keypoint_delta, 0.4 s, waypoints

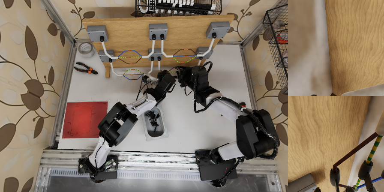R 183 758 402, -36 50 79, 2 85 -53, 27. L 115 809 401, 23 51 83, -1 -85 53, 36. Camera 886, -1 95 32, 100 1 0

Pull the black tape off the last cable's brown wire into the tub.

R501499500497497501498504496 L502494505503499499504493505
